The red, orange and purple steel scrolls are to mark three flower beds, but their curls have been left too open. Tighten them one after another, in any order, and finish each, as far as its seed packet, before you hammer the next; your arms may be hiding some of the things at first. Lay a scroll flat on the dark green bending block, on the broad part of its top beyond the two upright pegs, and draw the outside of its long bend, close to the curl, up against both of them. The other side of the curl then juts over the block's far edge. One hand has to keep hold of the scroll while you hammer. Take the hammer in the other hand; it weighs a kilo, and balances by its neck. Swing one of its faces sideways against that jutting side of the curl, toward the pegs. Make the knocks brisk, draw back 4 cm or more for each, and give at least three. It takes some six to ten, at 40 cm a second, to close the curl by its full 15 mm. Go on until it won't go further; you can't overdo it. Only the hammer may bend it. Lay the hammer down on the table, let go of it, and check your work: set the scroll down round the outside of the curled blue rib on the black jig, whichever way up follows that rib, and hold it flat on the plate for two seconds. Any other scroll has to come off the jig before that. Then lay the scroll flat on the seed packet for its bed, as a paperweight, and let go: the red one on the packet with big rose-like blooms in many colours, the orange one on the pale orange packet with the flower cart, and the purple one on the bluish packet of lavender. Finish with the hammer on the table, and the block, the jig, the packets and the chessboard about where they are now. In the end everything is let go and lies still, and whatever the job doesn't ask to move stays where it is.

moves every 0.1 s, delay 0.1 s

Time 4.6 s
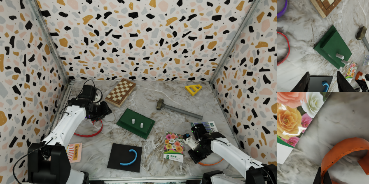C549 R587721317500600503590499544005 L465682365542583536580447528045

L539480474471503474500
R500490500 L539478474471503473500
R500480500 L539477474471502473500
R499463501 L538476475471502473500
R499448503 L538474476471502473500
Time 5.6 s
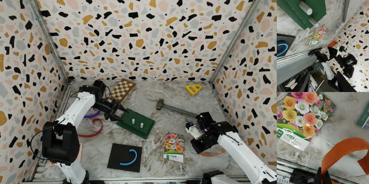C549 R582698325493599513591501541005 L492669354584553491548435559045

R459450550520515523496 L531491488485500487500
R455446555522515526496 L518493494490499492500
R453441557524514528496 L510492497493499494500
R451435556524513530496 L505492497495499495500
R450430554524511532496 L503494495495500496500
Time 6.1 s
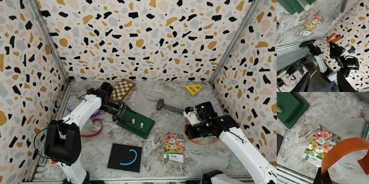C549 R565682341470588536594521527005 L500668352589543486540438567045

R447425552524509536496 L502495494495500497500
R445420549525507538496 L502494494496500497500
R441416542525504543496 L501495494496500498500
R437410538526501547496 L501496495497501499500
R435409526526495554496 L501496496
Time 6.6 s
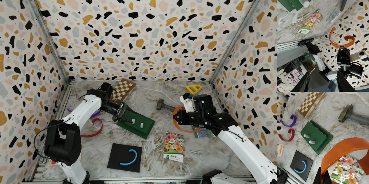C549 R548667354448567553585548523005 L501668351590540485539439569045

R434412513526490558496 L500497498
R441421492524484559496 L500497499
R448418475525479560496 L500497501
R459416464527476557496 L500497502
R467416455528474556496 L500498502
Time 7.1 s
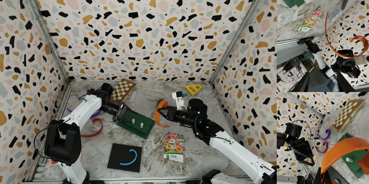C549 R526659356419526553548581533005 L501667350590540484539441571045

R475422454527476550496
R482430455525478544496
R491437462523483535496
R499440470521488527496
R505441478520493521496
